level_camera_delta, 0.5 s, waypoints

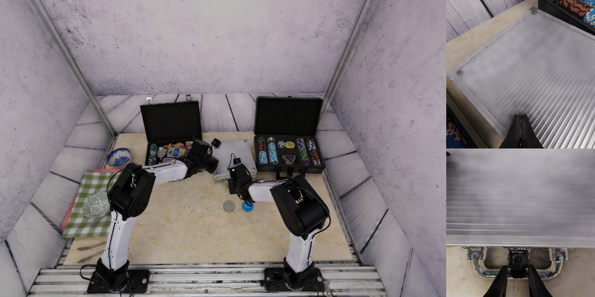R 64 846 525, -11 76 65, 98 0 17, 20. L -36 806 622, 48 64 60, 77 2 -63, 0. Camera 884, 0 76 65, 100 0 0

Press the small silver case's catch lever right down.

R500499501501501500513 L494526488491501506500
